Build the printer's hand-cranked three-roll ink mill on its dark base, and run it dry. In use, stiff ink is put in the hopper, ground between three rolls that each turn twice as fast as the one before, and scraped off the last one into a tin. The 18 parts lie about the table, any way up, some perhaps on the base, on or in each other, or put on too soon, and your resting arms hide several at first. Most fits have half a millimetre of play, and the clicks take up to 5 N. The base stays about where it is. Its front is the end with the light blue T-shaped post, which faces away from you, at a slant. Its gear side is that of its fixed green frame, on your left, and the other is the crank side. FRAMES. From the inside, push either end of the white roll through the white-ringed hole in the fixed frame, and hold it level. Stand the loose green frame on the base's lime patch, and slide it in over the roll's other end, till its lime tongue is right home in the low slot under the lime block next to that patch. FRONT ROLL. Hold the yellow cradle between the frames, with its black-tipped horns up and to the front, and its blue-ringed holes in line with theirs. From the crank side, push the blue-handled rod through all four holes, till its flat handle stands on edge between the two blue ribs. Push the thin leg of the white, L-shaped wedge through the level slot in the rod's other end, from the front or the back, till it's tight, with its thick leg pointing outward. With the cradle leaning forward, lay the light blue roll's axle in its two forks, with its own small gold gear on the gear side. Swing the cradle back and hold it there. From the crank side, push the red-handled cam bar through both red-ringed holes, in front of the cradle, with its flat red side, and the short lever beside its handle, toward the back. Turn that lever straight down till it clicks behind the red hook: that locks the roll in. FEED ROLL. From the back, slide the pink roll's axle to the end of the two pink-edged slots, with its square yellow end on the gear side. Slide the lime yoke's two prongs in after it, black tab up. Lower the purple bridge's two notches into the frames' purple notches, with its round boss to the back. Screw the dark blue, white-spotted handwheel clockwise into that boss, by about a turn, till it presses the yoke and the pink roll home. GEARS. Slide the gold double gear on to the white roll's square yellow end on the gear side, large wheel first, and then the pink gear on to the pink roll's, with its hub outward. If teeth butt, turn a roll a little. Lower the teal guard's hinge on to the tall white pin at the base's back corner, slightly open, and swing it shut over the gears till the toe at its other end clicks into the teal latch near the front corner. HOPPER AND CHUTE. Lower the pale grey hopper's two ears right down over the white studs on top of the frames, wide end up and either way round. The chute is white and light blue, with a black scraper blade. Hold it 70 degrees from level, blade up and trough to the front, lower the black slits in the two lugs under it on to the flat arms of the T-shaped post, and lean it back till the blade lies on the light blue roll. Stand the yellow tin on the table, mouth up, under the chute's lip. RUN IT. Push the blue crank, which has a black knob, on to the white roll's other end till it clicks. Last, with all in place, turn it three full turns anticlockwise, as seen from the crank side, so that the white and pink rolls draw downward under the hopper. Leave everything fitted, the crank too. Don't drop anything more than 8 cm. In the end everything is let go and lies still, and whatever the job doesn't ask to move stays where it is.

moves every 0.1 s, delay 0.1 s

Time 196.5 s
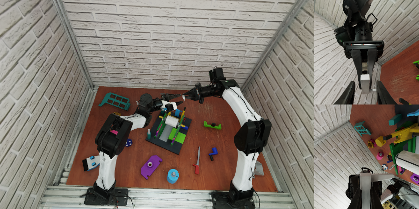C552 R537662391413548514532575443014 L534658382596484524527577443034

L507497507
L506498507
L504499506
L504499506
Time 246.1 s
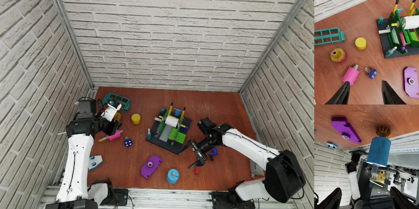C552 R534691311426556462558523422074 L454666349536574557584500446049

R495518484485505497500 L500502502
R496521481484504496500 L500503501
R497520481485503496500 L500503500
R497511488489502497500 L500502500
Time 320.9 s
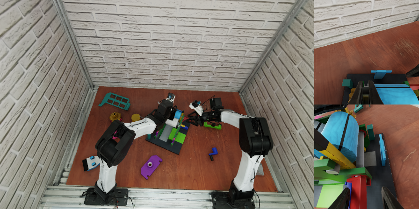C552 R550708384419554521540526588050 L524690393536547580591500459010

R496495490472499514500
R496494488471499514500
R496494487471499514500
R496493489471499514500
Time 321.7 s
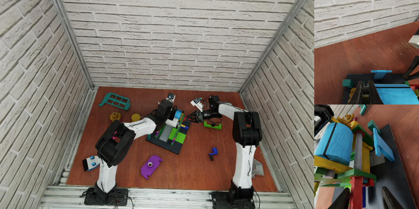C552 R550709384410543500531566569050 L524690393536547580591500459010

R497489490472500514500
R498488490474500514500
R498488490480501511500
R498487490485501509500
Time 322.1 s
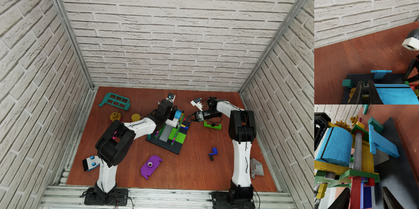C552 R550710384406534492525580554050 L524690393536547580591500459010

R498487492489501507500
R498488494492501506500
R498489496493501506500
R499490497494501505500
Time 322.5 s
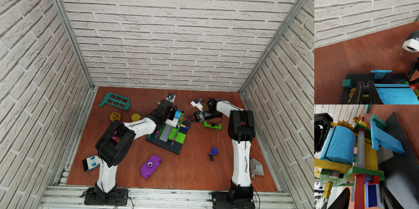C552 R550709382406531490523584549050 L524690393536547580591500459010

R499492498495501504500
R500495498496501503500
R500498498497501502460
R500500499498500501460
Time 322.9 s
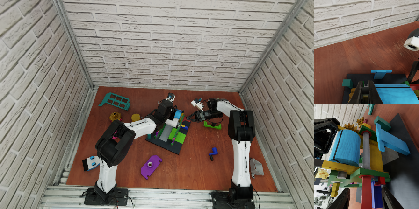C552 R549707382404527490520587546041 L524690393536547580591500459010

R500502499499500500469
R499500499499500500487
R499500499500500499488
R499500499500500499489
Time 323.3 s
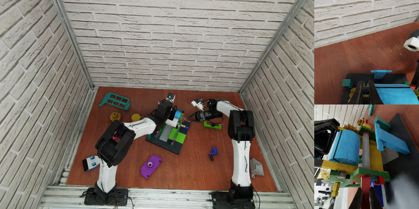C552 R550707382404526490519587545012 L524690393536547580591500459010

R500500499500500499489
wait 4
R500500500505500497490
R500500500510500495490
R501500500516499492490
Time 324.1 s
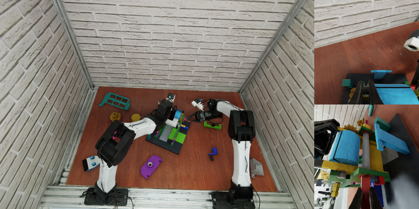C552 R550707382404526491520587545013 L524690393536547580591500459010

R501500501520499490490
R501500501522499489490
R500500502523499489490
R499500502523499489490
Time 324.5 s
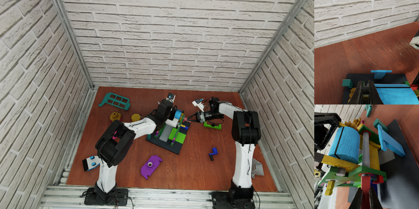C552 R550707382406535497526576559012 L524690393536547580591500459010

R498500503522499489490
R498500503523499489490
R498500503523499489490
R497500503523499489490
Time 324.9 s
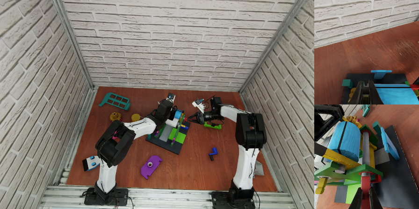C552 R551707381410543505533559573012 L524690393537547580591500459010

R497500503523499489490
R497500504525499488490
R498500504528498486490
R498501504530497484490
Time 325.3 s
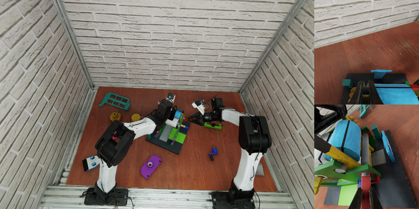C552 R551706381412546513537549579013 L524690393537547580591500458010

R498502504531497483490
R497501504532496482490
R497502504533495482490
R497502504533495482490
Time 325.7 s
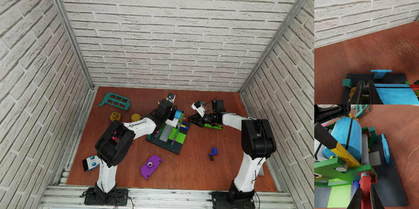C552 R551706381417550525543529585016 L524690393537547580591500458010

R497502503532495482490
R497502503526495484490
R497503503520494486490
R497503503516494488490
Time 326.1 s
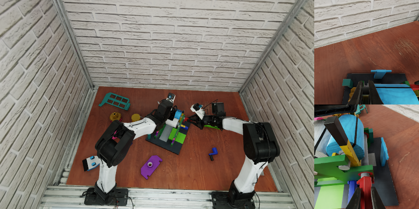C552 R551706381421551534545511589018 L524690393537547580591500458010

R497503503515494489490
R497503503515494489490
R497503503514494489490
R497503503513495490490
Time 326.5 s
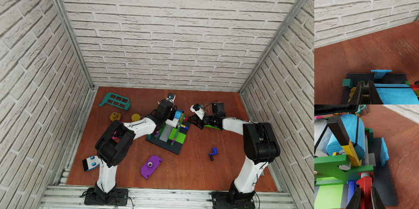C552 R551706381422552534545509589018 L524690393537547580591500458010

R497503503512495491490
R498503503510496493490
R498503503509496494490
R498503503508496495490
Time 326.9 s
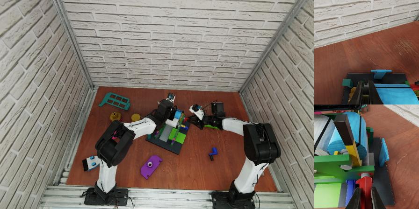C552 R551706381423554535544503590018 L524690393537547580591500458010

R498503503507496495490
R498503503507497496490
R499502502504498497490
R499501500501499499490
R499501500501499499515
R499501500502499499515
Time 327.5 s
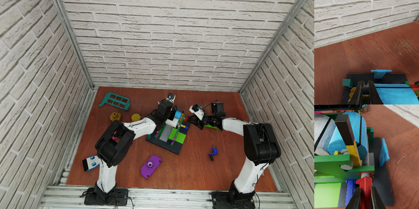C552 R551706381424554536543502590019 L524690393537547580591500458010

R499501500501499499512
R504496504
R504495503498502504500
R504494503497502505500
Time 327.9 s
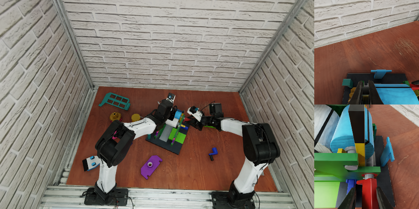C552 R549708380426556536541496591032 L524690393537547580591500458010

R504495503492502507500
R502496502488501510500
R502497502482501512500
R501499501478500514500
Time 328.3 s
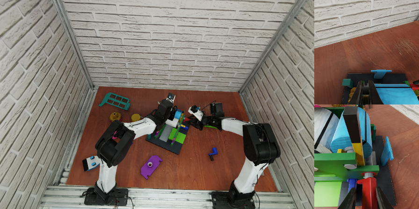C552 R550707380424555534542502591032 L524690393537547580591500458010

R500503499475500515500
R500505496473499515500
R499504495473499516500
R500503496473499516500
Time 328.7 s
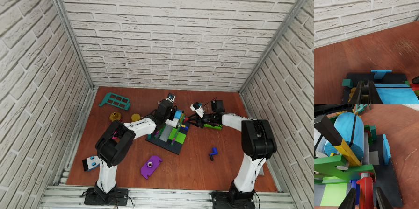C552 R551707381418552524541524588032 L524690393537547580591500458010

R500502495474499515500
R500501496476499514500
R499500495482500511500
R499499496488500508500
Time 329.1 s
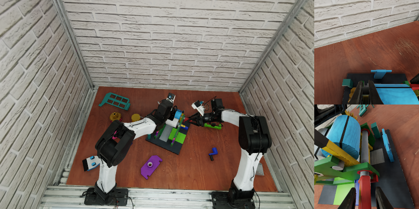C552 R551708381413547513537546581032 L524690393537547580591500458010

R500499497492500506500
R500500499494500505500
R501500501495500504500
R501500502496501504500
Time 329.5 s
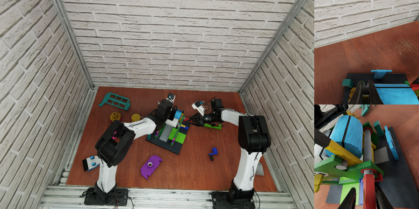C552 R550708379411545510535552578032 L524690393537547580591500458010

R501501502497501503500
hold
hold
hold
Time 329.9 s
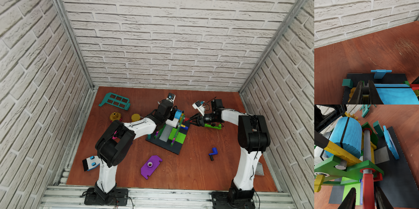C552 R551708380410543509534556576032 L524690393537547580591500458010

R500499502
R500499502
hold
hold
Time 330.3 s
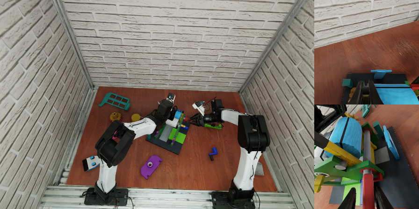C552 R551708380410542509534556576032 L524690393537547580591500458010

hold
hold
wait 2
R501500501497500501500
R502500501494500503500
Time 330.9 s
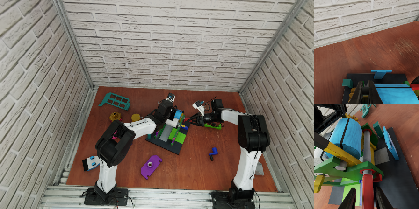C552 R550708380410542510534555576032 L524690393537547580591500458010

R503501500491500505500
R503502497488500506500
R502502494490500504500
R500500494493500503500
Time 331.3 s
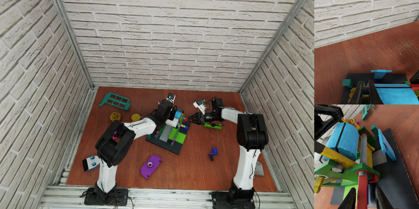C552 R552708382408540508533560573032 L524690393537547580591500458010

R499499494495500502500
R499499495496500501500
R499499495497500501468
R499500495497500501468
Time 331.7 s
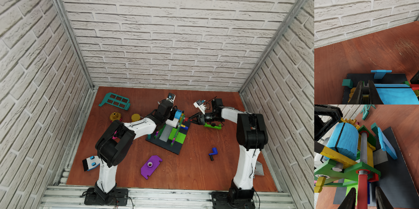C552 R552708381408538507531563571023 L524690393537547580591500459010

R500501497498500500487
R500502498500500499489
R500502498500500499489
R500502498500500499489
R500502498
R500502498
R500502498
R501502498
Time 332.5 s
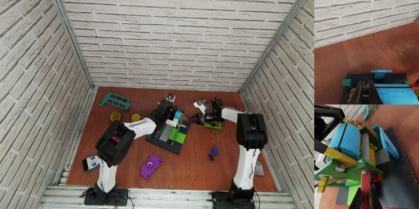C552 R551707381407537506531565570013 L524690393536547580591500459010

R501502498
R501502498
R500502498
hold
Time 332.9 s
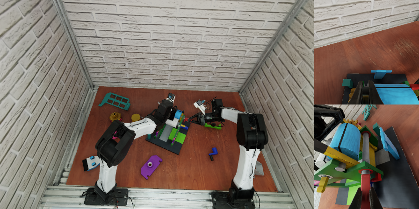C552 R551707381407537507531564570013 L524690393536547580591500459010

hold
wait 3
R500500500495500501490
R500499500491500503490
R499499500486500505490
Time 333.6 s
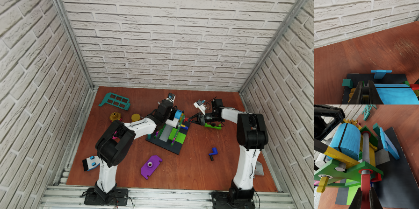C552 R551707381407537507531564570013 L524690393536547580591500459010

R497499501483499508490
R497500501481499510490
R497500501480500510490
R496499502484500508490
